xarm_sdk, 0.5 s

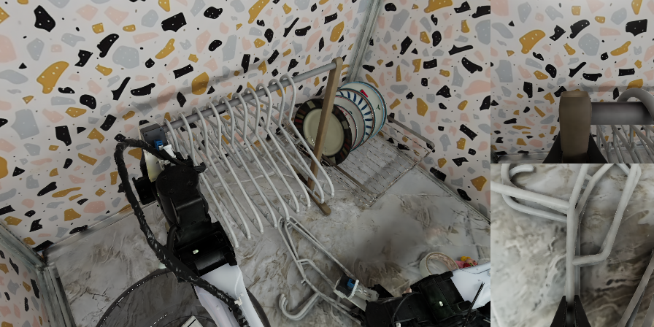R 172 -17 36, 43 20 -88, 42 -91 0, 6. L 568 250 416, 100 -7 -1, -7 -100 -1, 17. Camera 134 338 870, 52 -37 -77, -56 -83 1
right.set_servo_cartesian([172.2, -16.8, 36.3, 179.9, -28.5, 25.0])
right.set_gripper_position(55)
left.set_servo_cartesian([568.3, 249.8, 416.1, -142.0, -89.4, -42.0])
left.set_gripper_position(152)

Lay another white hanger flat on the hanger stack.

right.set_servo_cartesian([171.3, -22.1, 30.4, 178.8, -28.7, 25.3])
right.set_gripper_position(0)
left.set_servo_cartesian([568.3, 249.8, 416.1, -133.6, -89.4, -50.4])
left.set_gripper_position(0)
